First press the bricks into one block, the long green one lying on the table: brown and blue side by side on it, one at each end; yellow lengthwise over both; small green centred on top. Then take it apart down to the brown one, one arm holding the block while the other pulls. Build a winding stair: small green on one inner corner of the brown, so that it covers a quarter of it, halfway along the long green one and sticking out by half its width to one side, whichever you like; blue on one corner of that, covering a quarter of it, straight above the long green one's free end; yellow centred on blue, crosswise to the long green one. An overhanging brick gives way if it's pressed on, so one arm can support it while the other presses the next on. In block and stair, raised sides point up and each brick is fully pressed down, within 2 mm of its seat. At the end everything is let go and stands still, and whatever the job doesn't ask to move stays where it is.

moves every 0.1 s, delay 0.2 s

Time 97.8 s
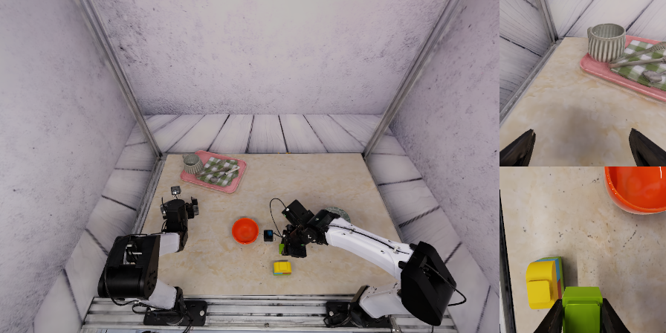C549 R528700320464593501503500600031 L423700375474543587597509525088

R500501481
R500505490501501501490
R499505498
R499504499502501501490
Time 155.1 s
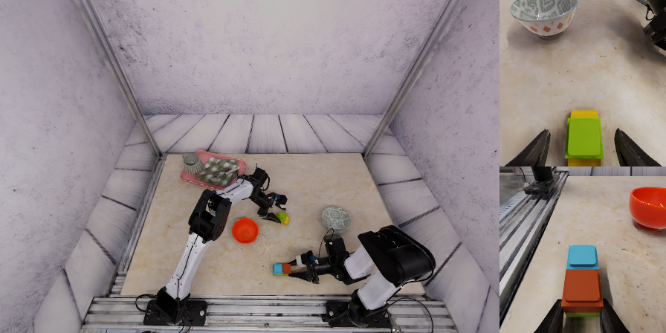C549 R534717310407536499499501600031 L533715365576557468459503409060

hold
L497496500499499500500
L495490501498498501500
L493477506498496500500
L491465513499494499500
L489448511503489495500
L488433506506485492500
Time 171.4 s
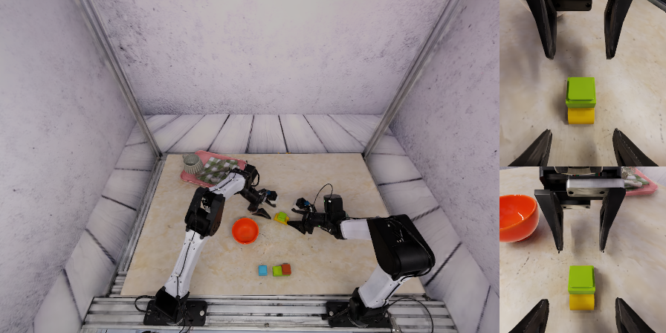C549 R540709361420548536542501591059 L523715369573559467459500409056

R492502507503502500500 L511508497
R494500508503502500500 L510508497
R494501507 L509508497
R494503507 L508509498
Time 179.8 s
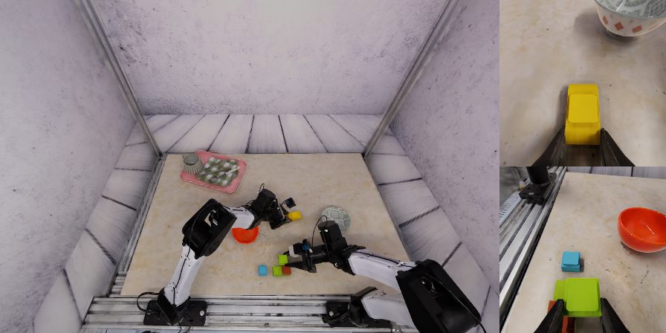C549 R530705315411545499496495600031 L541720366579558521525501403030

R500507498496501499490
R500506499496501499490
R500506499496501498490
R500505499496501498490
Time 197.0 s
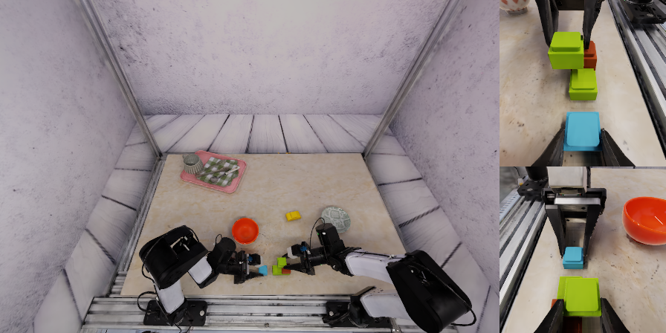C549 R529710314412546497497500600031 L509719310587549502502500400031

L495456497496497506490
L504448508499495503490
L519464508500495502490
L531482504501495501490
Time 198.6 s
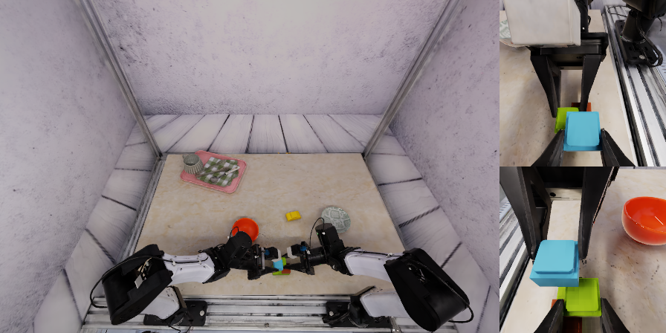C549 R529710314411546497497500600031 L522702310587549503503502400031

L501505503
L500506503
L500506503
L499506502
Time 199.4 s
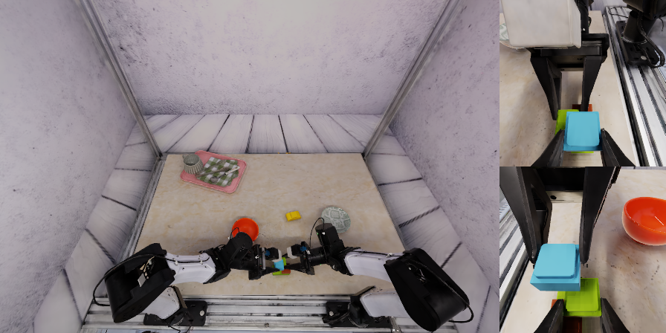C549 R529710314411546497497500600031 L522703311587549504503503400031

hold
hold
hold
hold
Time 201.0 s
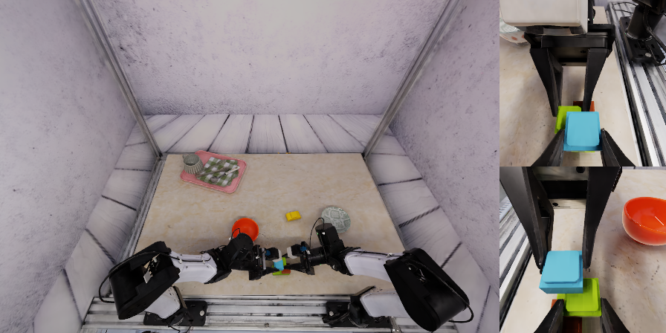C549 R529710314411546497497500600031 L522705311587550505505502400031

L496509498498500503490
L495512497497499504490
L493515496496499506490
L492515496496499506490
L492515495496499506490
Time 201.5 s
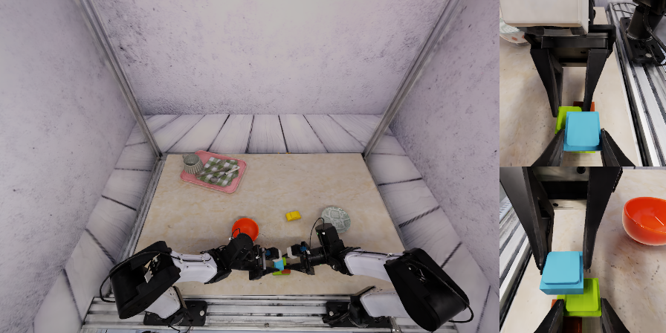C549 R529710314411546497497500600031 L522705311587549505505501400031

L496508497498500503490
L500501499500500500490
hold
hold
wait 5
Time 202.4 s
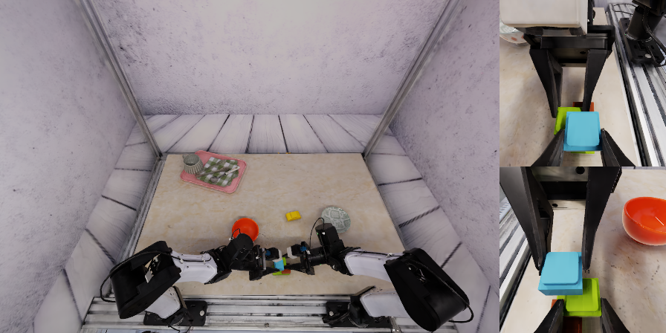C549 R529710314411546497497500600031 L523705311587549505505501400031

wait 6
L499499500
L499497499499500501490
L499497500
L499497501
L499497501
L499498501
hold
L499499500
L500500500
hold
L500502500
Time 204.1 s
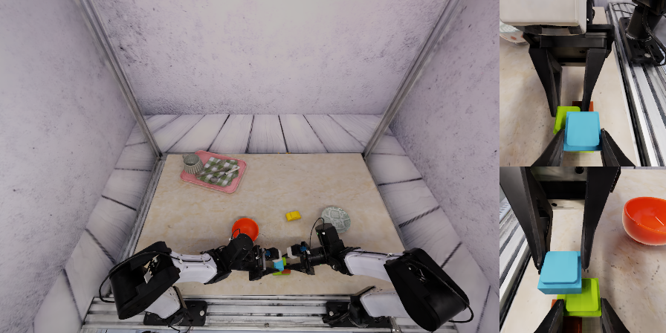C549 R529710314411546497497500600031 L522705311587550505505501400031

L499504499499500501490
L497507498498500502490
L495511498497500504490
L495512498497500504490
L494513497497500505490
L497507498498500502490
L501501500500501500490
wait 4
L498505498498501501490
L495509497497500503490
L490518495495500507490
L484528492493499511490
L485526492493499513490
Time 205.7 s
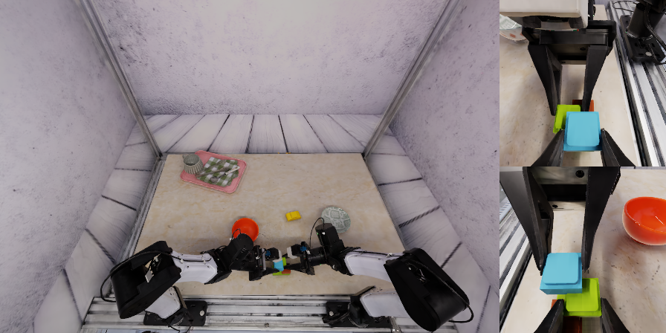C549 R529710314411546497497500600031 L522705311586550505505501400031

L487522493494499513490
L487524493494499508490
L486526493494499502490
L483531492493498507490
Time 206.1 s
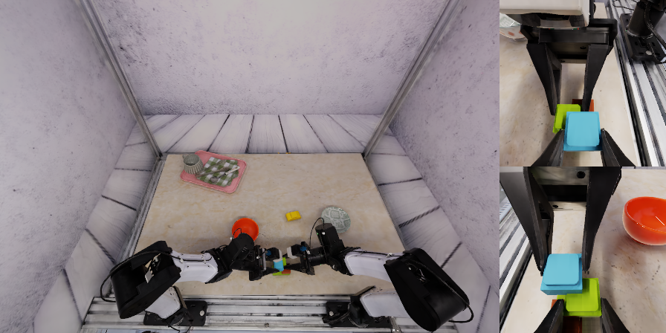C549 R529710314411546497497500600031 L522706311585552504505500400031

L480534490492498514490
L488522493494499512490
L494511498497499506490
L497505499499499503490
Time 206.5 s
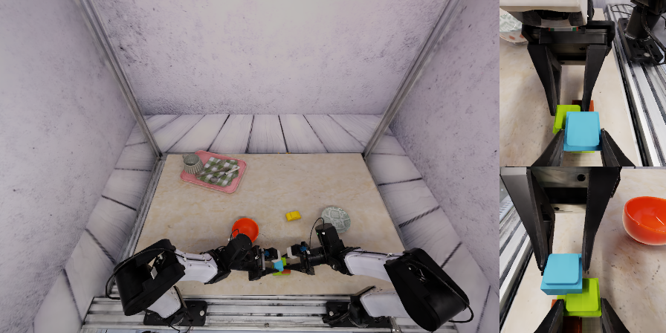C549 R529710314411546497497500600031 L522706311587549503504500400031

L500499501501499500490
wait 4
R500500500500501500528 L500501501501499501519
R500500500500501500528 L500500501501499500519
R500500500500501500524 L500500501501499500517
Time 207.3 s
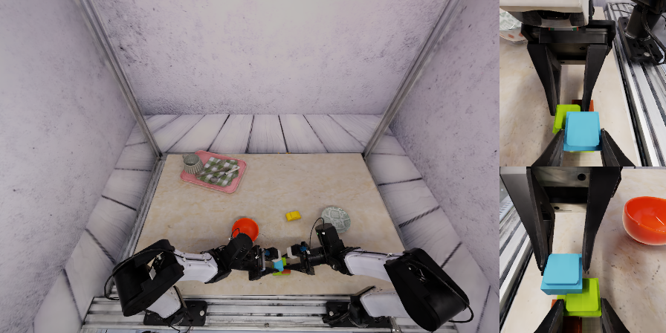C549 R529710314411546497497500600033 L522706311587549503504500400031

R500498500 L501497501
R499497500 L501496500
R499497500 L502496500
R498497499 L502496500
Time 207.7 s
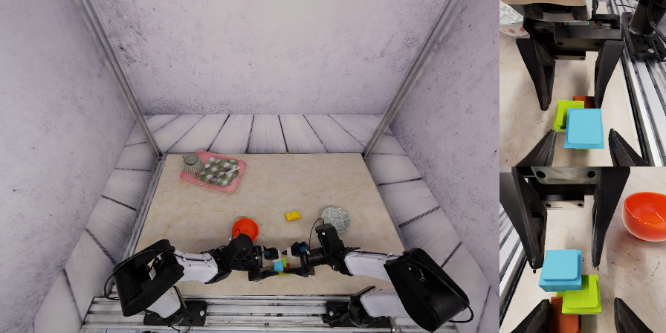C549 R529711314412548498498500600057 L522707311586551505506500400048

R498496500 L502496500
R499496501 L501497500
R499496501
R499496501
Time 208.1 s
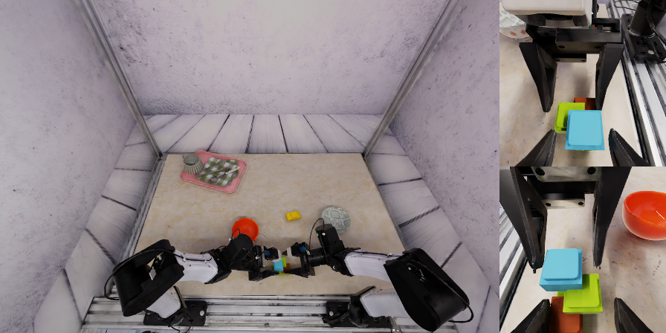C549 R529711314412547498498501600057 L522706311587550505506501400048

R498497500
R499497500
R499498500
hold
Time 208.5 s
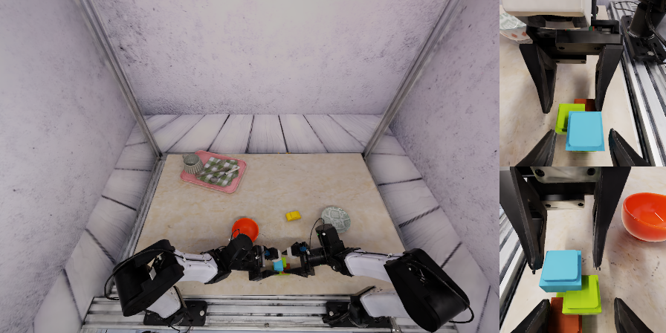C549 R529710314412547498498500600057 L522706311587549506506501400048

hold
hold
R506500497499498500500 L501496501501501495500
R512500494498496499500 L503492502502501490500
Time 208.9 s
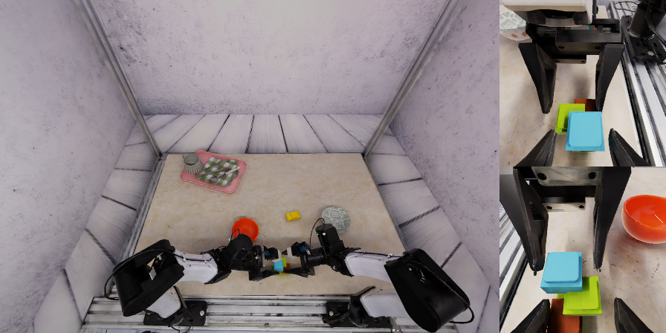C549 R529710314411546498498500600057 L522706311587549506506501400048

R518499495498495499530 L503493502503502489500
R520497496499495499530 L502495503502501489500
R526492510499501500516 L501495504502501489500
R532488520499506500500 L500495503502500489500
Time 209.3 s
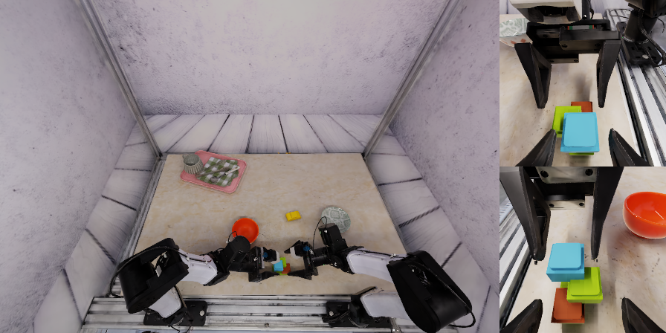C549 R533709315412547496497501600086 L522706310590543504503503400048

R533486541501524500500 L498502502501500492500
R531486554502538500500 L496508501499500495500
R523489553502547502500 L497506502499499497500
R518491558502554503500 L499501503
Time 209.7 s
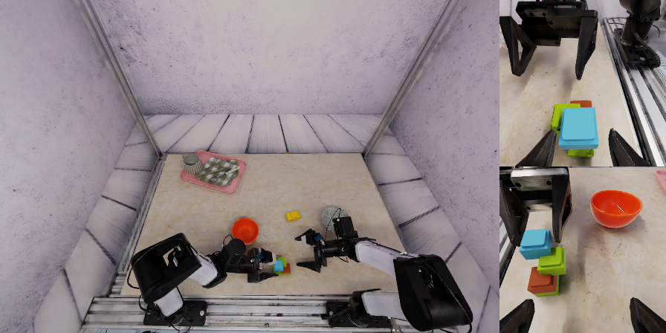C549 R544705326412545516517498599086 L521708310593537504503502400048

R516494557501557505500 L501496503
R516491557503559506500 L500497503
R520490556505561507500 L500500503
R524492554505562507500 L499500503
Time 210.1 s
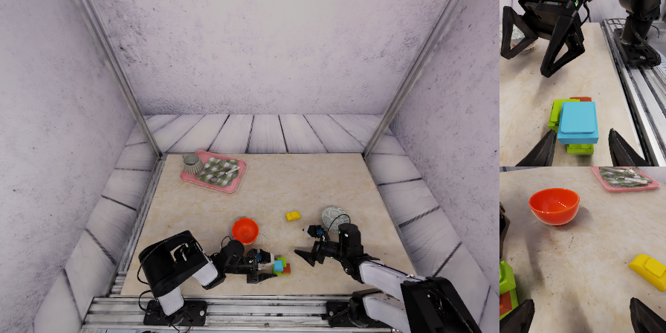C549 R546706336428546552557499582086 L521708310593536504503503400048

R524497551504559506500 L499501503
R522498548505556505500 L499502502
R515497548506544504500 L500502501
R508495548508533504500
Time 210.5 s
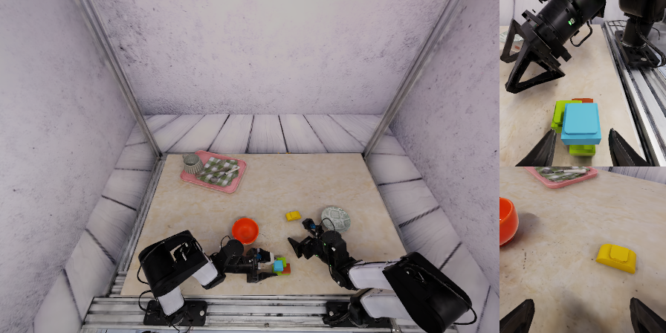C549 R546712345458549576587501549086 L521708311594535505504502400048

R508496542507521503500
R508499535506512502500
R509498527505508501500
R510499523504507500500
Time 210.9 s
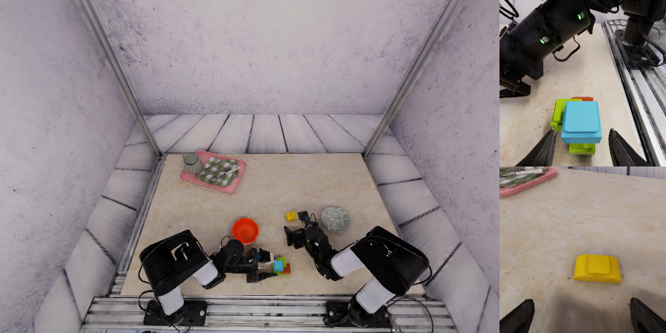C549 R546714356473548584595501530086 L521709311593535504504502400048

R505497515504505500500
R504496511504504500500
R504496508504503500500
R504496508503503499500
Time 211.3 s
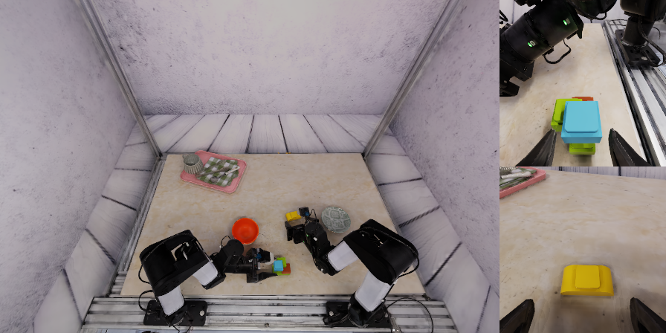C549 R547715360476547585596502527086 L521709311593535504504502400048

R504496507503503499500
R504497507503503499500
R505497506503503499500
R505498505502503499500
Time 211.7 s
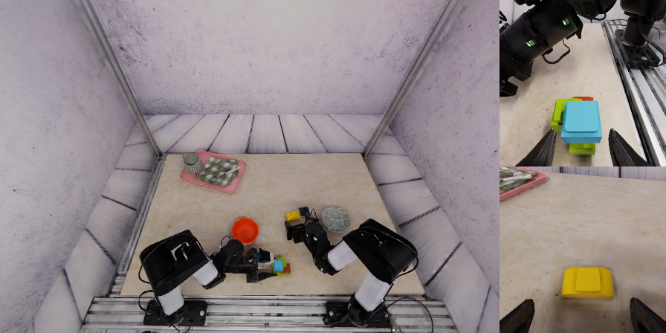C549 R547715360475546585596502527086 L521709311593535504504502400048

R503497504502502499500
R501498502
hold
hold
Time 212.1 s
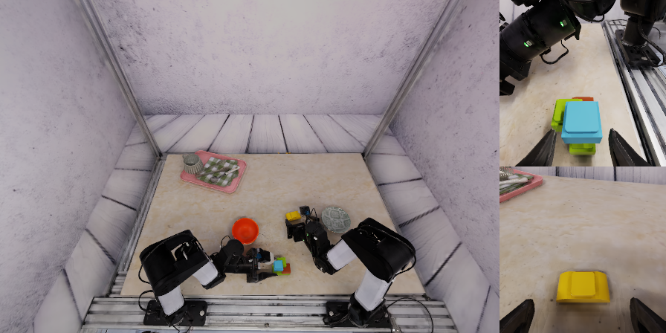C549 R548714362478544587597501524086 L521708311593535504504502400048

hold
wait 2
R497504505
R495507510501499501500
R495505511 L499501500
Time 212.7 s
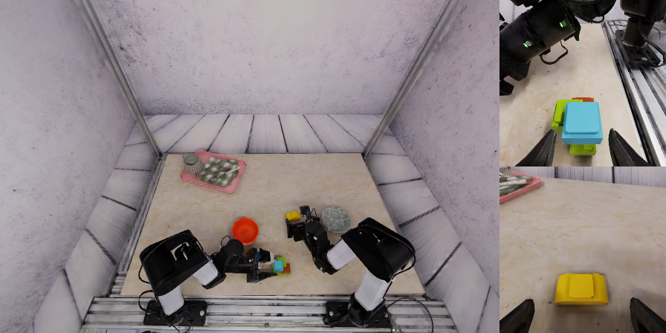C549 R548714362478544587597500524086 L521708311593535504504502400048

R496504510
R496502509
R495503509
R496505508
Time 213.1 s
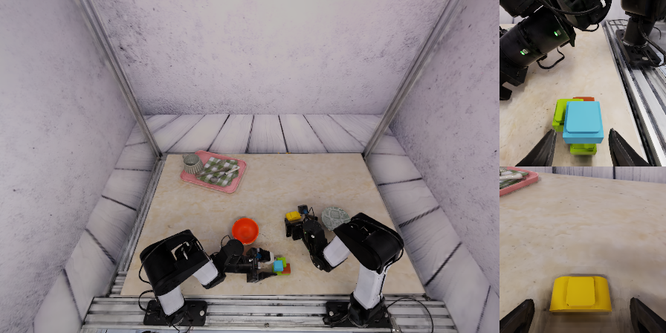C549 R548717365479544587597500523086 L521709311593535505504502400048

R496502505
R497502505500499501500
R497503504
R497505505499499500500
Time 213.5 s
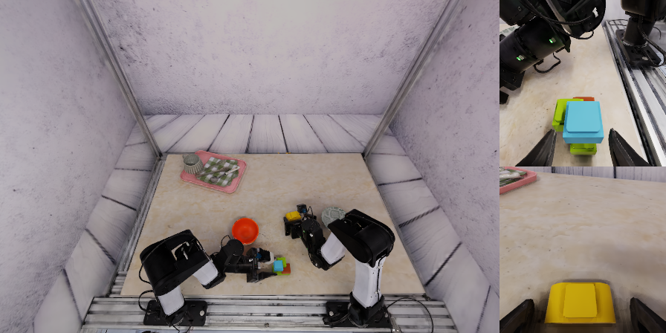C549 R547719367479544587597500523086 L521709311593535504504502400048

R498505503
R499503501
R499502500
R499502500
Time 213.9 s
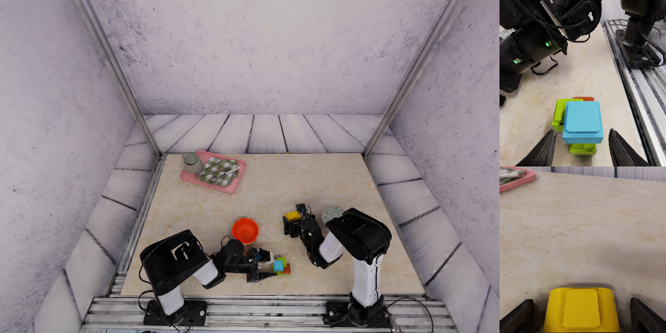C549 R547720368479544588597500523086 L521709311593535504504502400048

R499502500 L500500500500500500460
R499502500 L500500500500500500460
R499502499 L500500500500500500471
R500502499 L500500500500500500471
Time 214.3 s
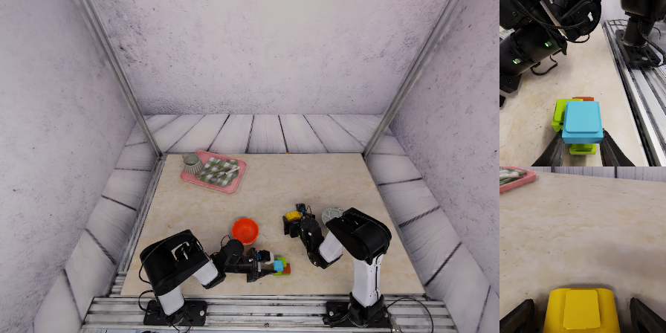C549 R547720368479544587597500523086 L521709311593535504504502400030

L500500500500500500471
R500502499499500500460
R500502499499500500460
R500502499499500500460
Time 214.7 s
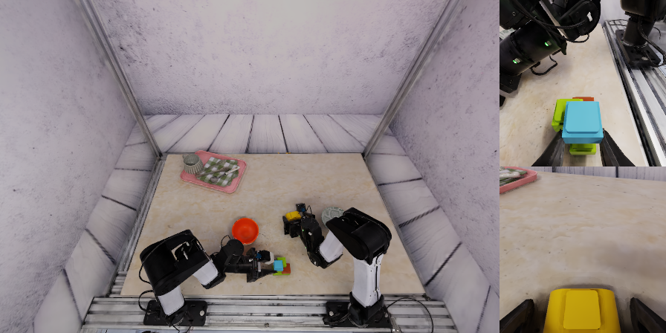C549 R546720368478544587597500524068 L521709311593535504504502400030

R500501499499500500460
R500501499499500500460
R500501499499500500460
hold
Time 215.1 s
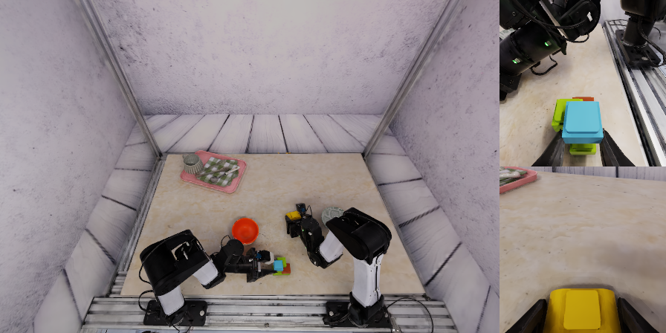C549 R546720368478544587597500524063 L521709311593535504504502400030

hold
hold
hold
hold
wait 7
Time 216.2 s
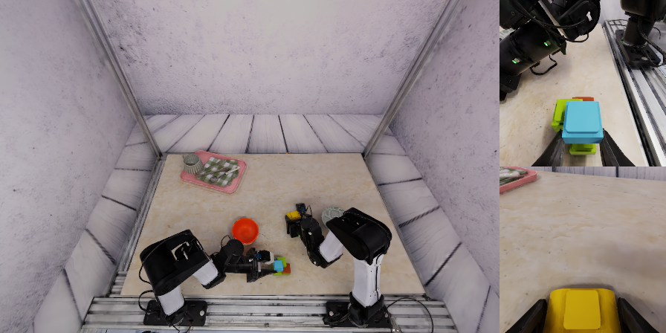C549 R546720368478544587597500524063 L521709311593535504504502400030

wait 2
R496499493497494498490
R493497487493489496490
R487484478493477496490
R483471473494468497490
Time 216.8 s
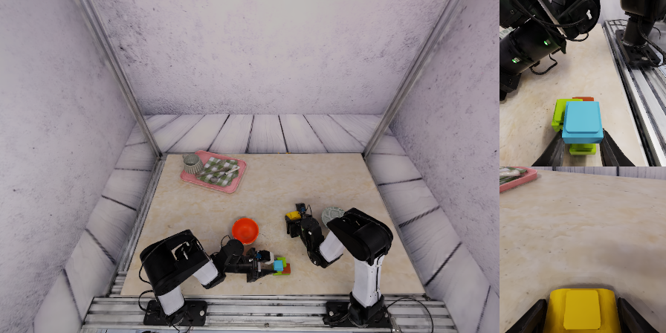C549 R546720367476547585596500527063 L521709311593535504504502400030

R479459465498460500490
R473456456501454502490
R471466445501451502490
R471476439501449502490
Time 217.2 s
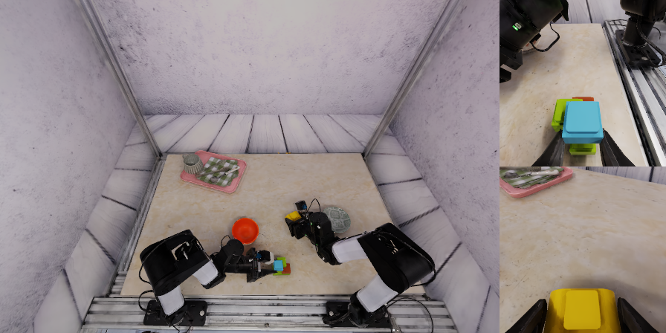C549 R542707360452549573584502554063 L521709311593535504504502400030

R473484436500450502490
R475485435501450502490
R475481435502451504490
R475475439504453505490
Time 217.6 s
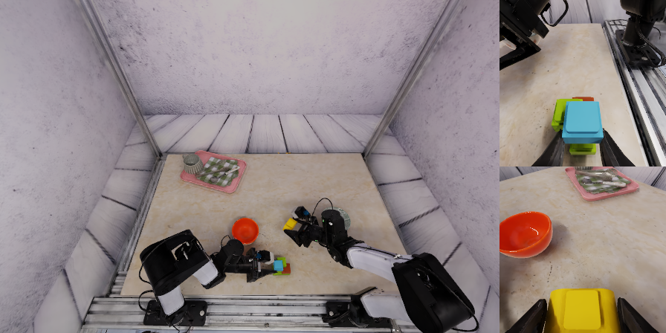C549 R536701342425550543552505586063 L521709311593535504504502400030

R476473446506459506490
R478476451506464506490
R479480458506473506490
R480483465507481506490
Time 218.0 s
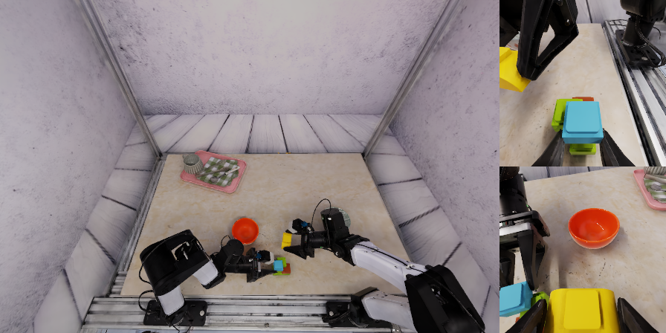C549 R529696326413549510515506599063 L521709311593535504504502400030

R483487472507489506490
R486492476507494506490
R491500482505497505490
R492503489505499504490
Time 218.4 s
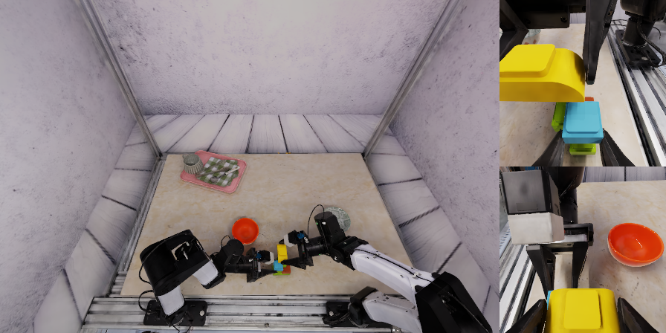C549 R524694315411546497498503600063 L521709311593535504504502400030

R493501498505500504490
R493500501505500504490
R494498504505500504490
R494499503505500503490
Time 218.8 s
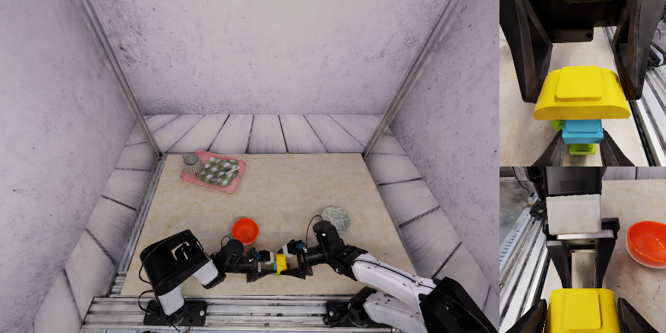C549 R524697310411546496497503600063 L521709311593535504504502400030

R495500502504500503490
R495500502504500503490
R496499503503500503490
R495498503503500502490
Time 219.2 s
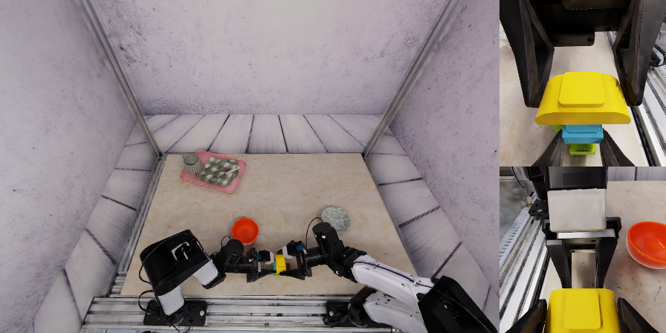C549 R523699310411546496497502600063 L521709311593535504504502400030

R495498503503499502490
R496498502503499503490
R496497503503500503490
R496496503504499503490
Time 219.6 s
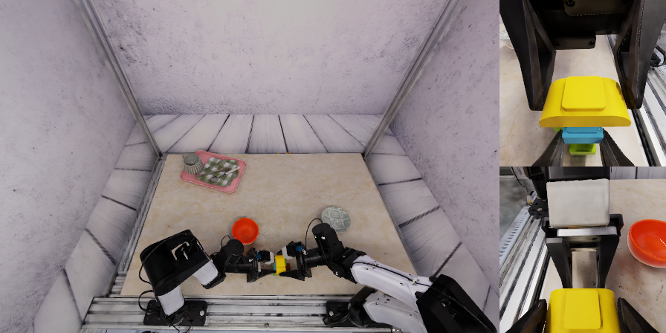C549 R523699310411546496497503600063 L521709311593535504504502400030

R496495503504499503490
R496495503504499503490
R496496503504499503490
R497497502503499502490
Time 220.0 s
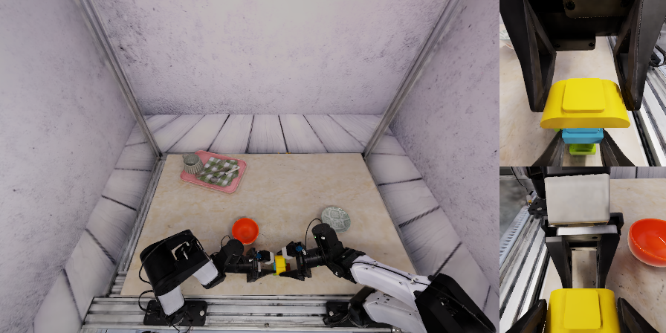C549 R523699310411545497497502600063 L521709311593535504504502400030

R498498500
hold
hold
hold
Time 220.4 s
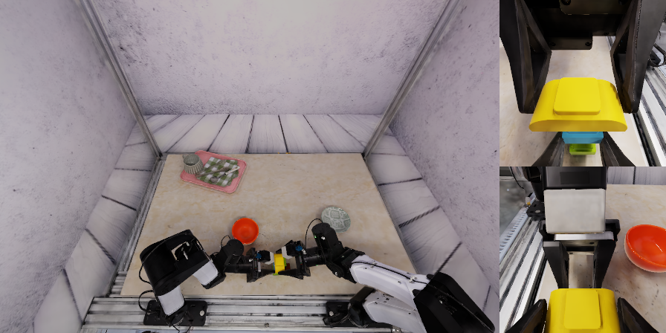C549 R522698310410544497497500600063 L521709311593535504504502400030

hold
R500501499
R500503499
R500503499
R500503499
R500502500
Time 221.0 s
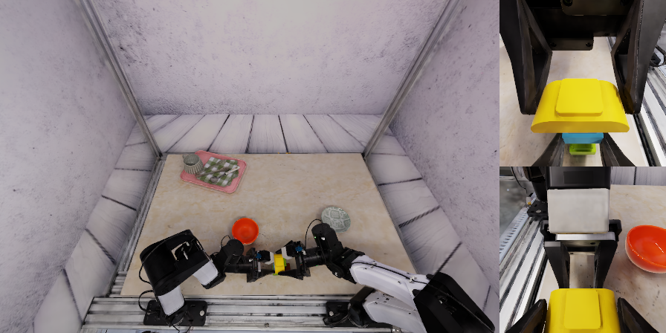C549 R522699310410544497496499600063 L521709311593535504504502400030

R500502500
R500502501
R500502501
R500503500
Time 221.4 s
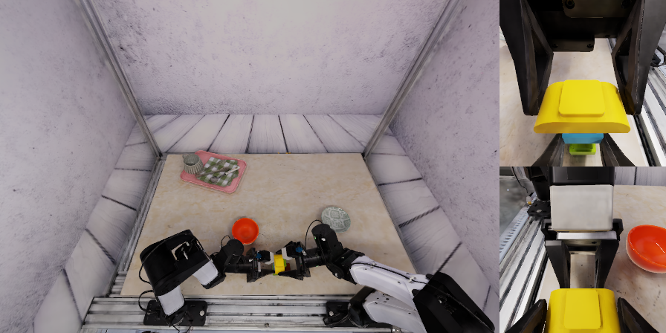C549 R522699310410544497496499600063 L521709311593535504504502400030

R501503500499500500490
R501504500498500499490
R502505499498501498490
R503506499498501498490
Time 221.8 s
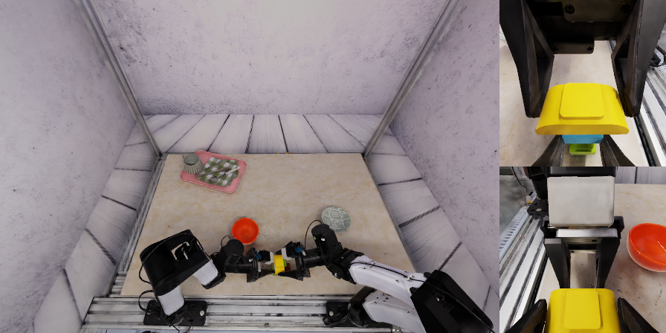C549 R522700310410544497496500600063 L521709311593535504504502400030

R504508498497501497490
R504508498497501497490
R504508498497501497490
R502504499498501498490
R500499501500500500490
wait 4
R504507498497501497490 L502495501501501498490
R507515495494502493490 L503491502502501496490
R515530489489504487490 L506483503505501493490
R523544484484506480490 L508475504507501490490
R524544484484506478490 L509472504508501489490
R525545482484505475490 L510469505508502488490
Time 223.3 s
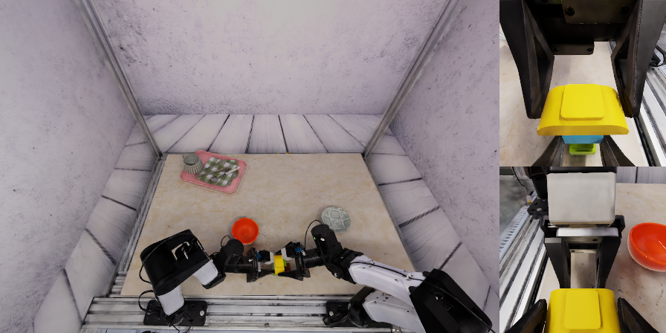C549 R522700310410544497496500600063 L521709311594535504504501400030

R524546482483506481490 L510469505509502488490
R523546483483507488490 L510470505509502488490
R526549481483507484490 L510470505509502488490
R528550478482507478490 L510470505508501488490
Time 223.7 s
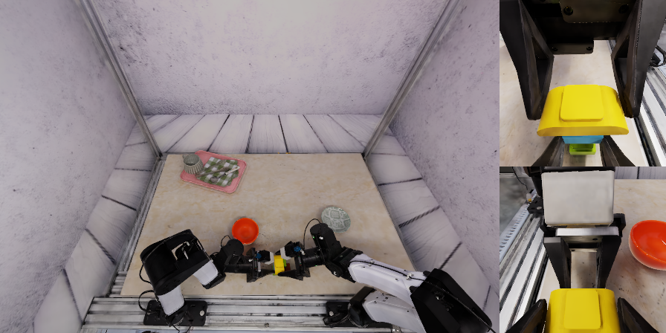C549 R522701310411545496496500600063 L521709311594535504504501400030

R518532485488504484490 L506479504506501492490
R508517493493502492490 L504488502504500496490
R504507497497501497490 L501495501502500498490
R499497501500500501490 L499501500500500501490
